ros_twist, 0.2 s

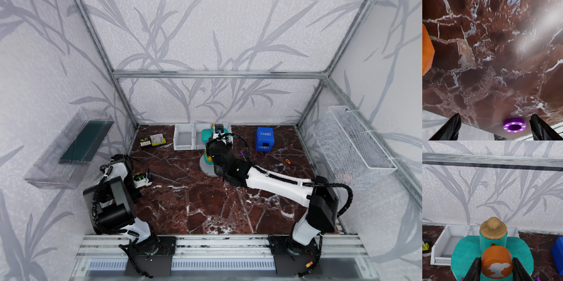R 367 26 325, 99 8 -15, 8 -100 2, 29. L 203 441 54, -11 14 -98, -76 -64 0, 66. Camera -120 57 887, 63 -1 -77, 0 -100 1

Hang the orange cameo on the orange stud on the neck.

right_twist: {linear: {x: 0.001, y: 0.002, z: 0.001}, angular: {x: 0.00, y: 0.00, z: 0.00}}
right_gripper: {position: 0.022}
left_twist: {linear: {x: -0.006, y: -0.004, z: 0.003}, angular: {x: 0.01, y: 0.02, z: 0.02}}
left_gripper: {position: 0.066}
